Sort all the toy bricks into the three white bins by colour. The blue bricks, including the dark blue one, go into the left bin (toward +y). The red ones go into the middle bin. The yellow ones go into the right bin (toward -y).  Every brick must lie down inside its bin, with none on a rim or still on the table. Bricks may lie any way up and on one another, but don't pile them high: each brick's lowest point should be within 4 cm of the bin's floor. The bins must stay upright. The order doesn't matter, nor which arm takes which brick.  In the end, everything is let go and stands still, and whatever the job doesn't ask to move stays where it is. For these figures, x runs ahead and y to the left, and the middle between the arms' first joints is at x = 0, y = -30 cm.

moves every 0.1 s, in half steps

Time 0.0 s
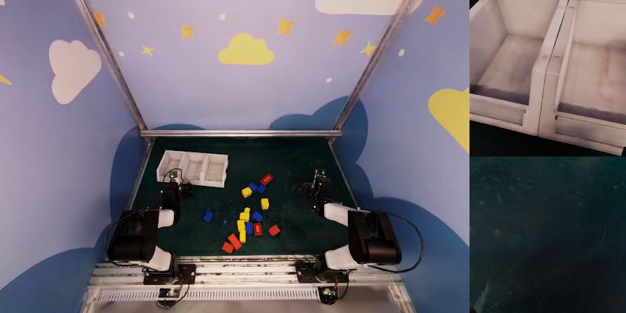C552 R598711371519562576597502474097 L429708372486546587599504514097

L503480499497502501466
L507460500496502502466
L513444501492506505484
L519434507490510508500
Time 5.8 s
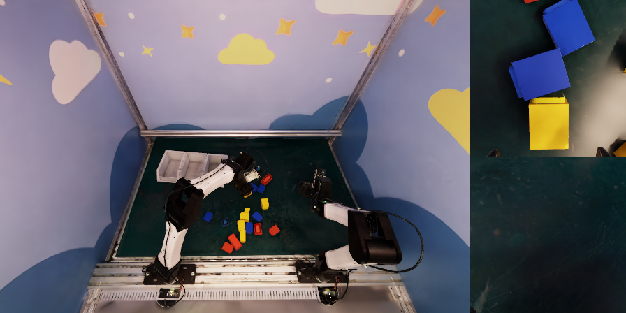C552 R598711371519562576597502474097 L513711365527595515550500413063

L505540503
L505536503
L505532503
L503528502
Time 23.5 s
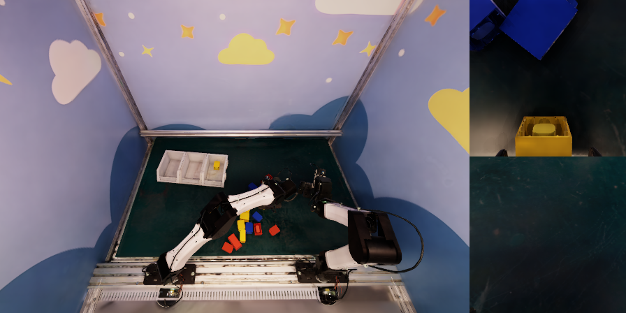C552 R598711371519562576597502474097 L538720350496594533600502508053

L499500497498500499460
L499500497498500499460
L499500497498500499466
L501498498498500499470
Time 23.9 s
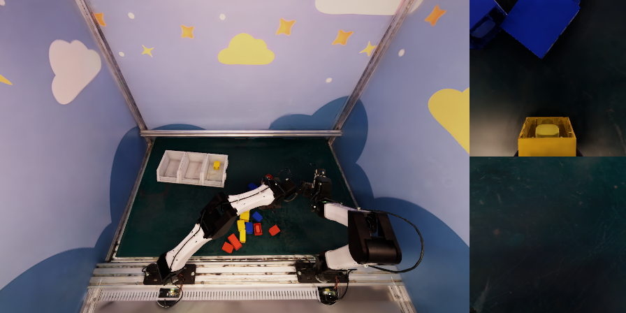C552 R598711371519562576597502474097 L538720350495595532600502508031

L501498498498500499470
L501498498500500500470
L496466502501502498490
L491436506
L472408522501504498490
L455380538504506498490
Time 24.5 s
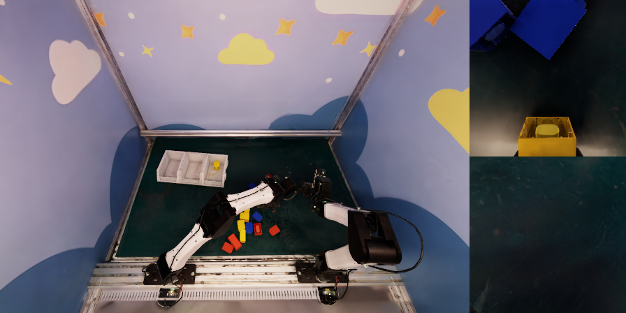C552 R598711371519562576597502474097 L536718351494595530600504507031

L446376549508506495490
L442380551509506494490
L444400548509508494490
L443420542507510497490
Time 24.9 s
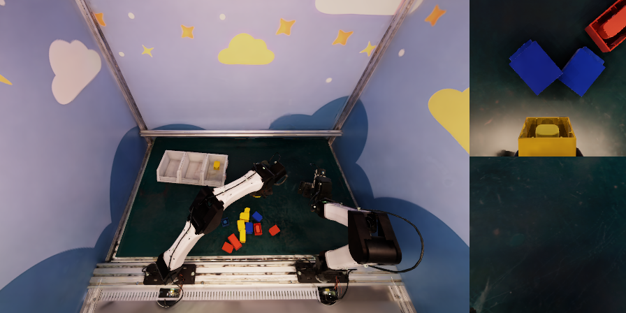C552 R598711371519562576597502474097 L526705360496595532600502506031

L439438542506510499490
L437444543506510499490
L438446546507510497490
L442444551510510495490
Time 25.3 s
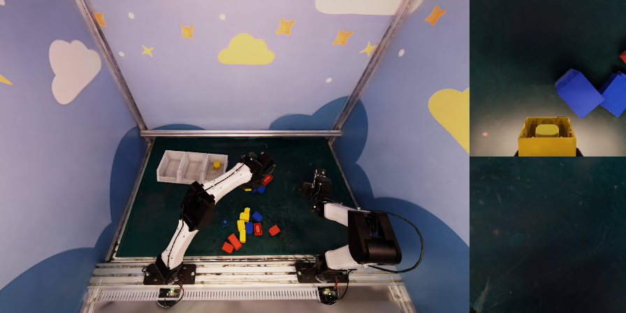C552 R598711371519562576597502474097 L515702367495595530600504504031

L444444552511510493490
L446444553511510493490
L446446556511510493490
L446450556511510493490
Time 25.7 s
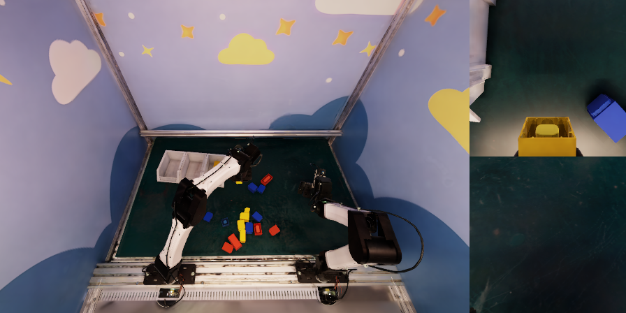C552 R598711371519562576597502474097 L504699375497595531600503502031

L444454555512512496490
L444454555512512496490
L447454559513512494490
L448456560513510494490
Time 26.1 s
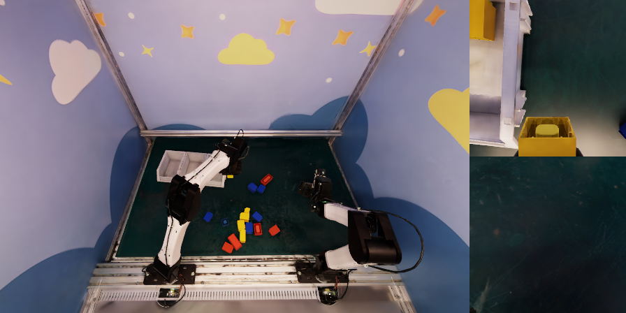C552 R598711371519562576597502474097 L493699383497595531600503499031

L449458563516510493490
L453462567516510493490
L457470572516512493490
L461478574515512495490
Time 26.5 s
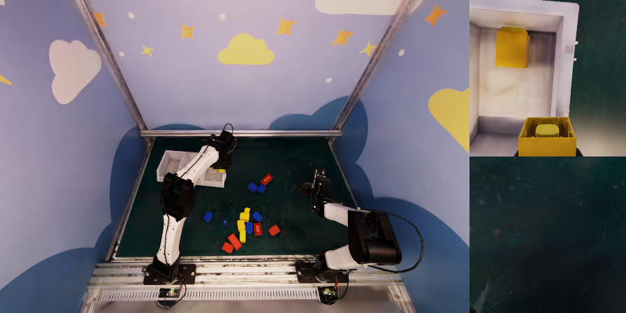C552 R598711371519562576597502474097 L483697391500595533600501497031

L464498577515512495490
L467520576511510497490
L484516556510508499490
L494516555511508497490
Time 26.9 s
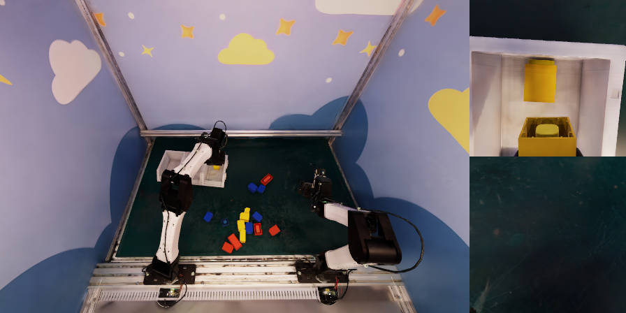C552 R598711371519562576597502474097 L475702399501594533600501495031

L500510552514508497490
L501510555514508497490
L498504548514504497490
L499504544513504499490
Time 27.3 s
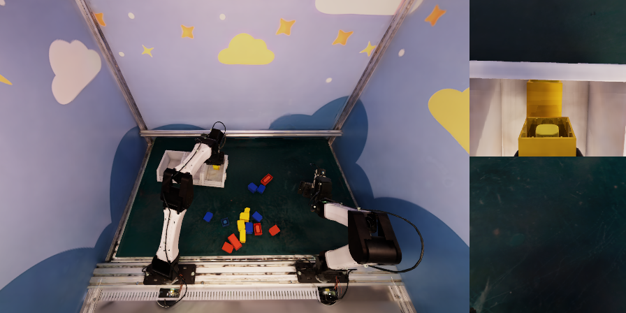C552 R598711371519562576597502474097 L474706403502594533600501492031

L504500538514502497490
L507502538511502497490
L508506536511502497490
L505506534511502497490
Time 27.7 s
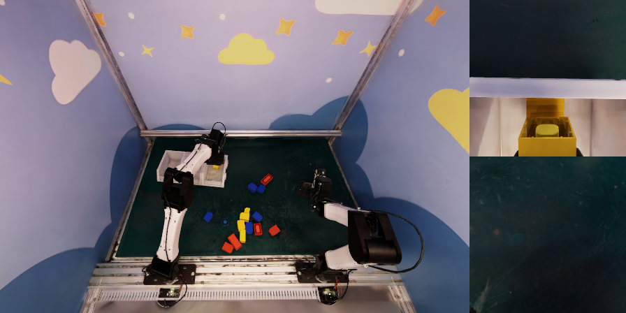C552 R598711371519562576597502474097 L474709405502594534600501491031

L505504534511502497490
L503502533511500497490
L503506530508500498490
L504502528508500498490
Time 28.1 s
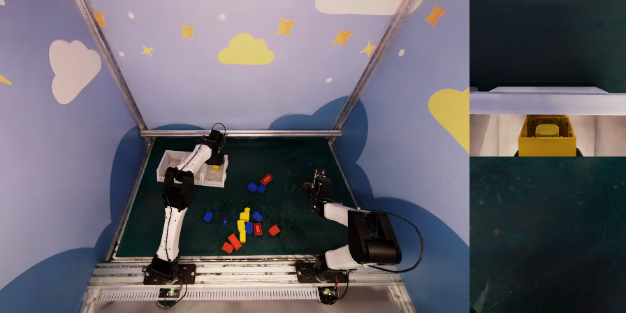C552 R598711371519562576597502474097 L474711407503594535600501490031

L506494525510500499490
L506488525511500497490
L506488525510500499490
L504488524510500499490
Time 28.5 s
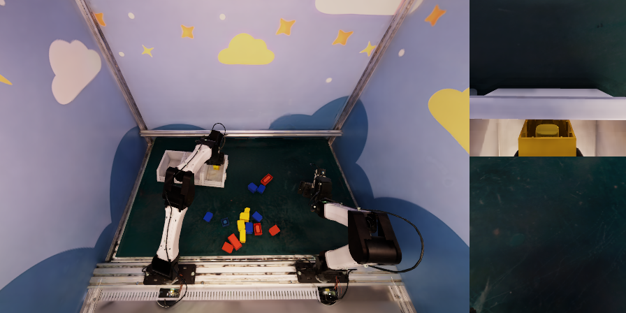C552 R598711371519562576597502474097 L474711407503594535600501490031

L505490522508500498490
L504488519508500498490
L502490515506500499490
L501492510
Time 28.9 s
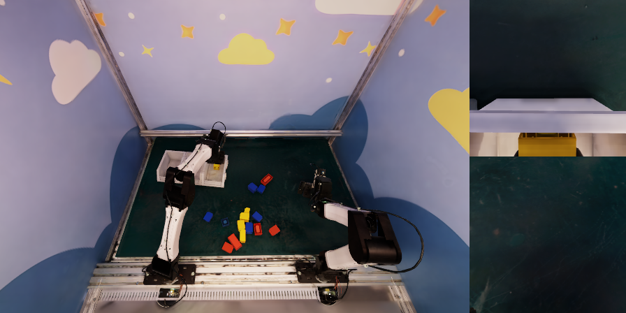C552 R598711371519562576597502474097 L475710409504592538600500490031

L500496504
hold
L498502496
L499502497
L499502497
L498502496
L499502497
L498502496
L499502497
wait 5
L498500499500500500514
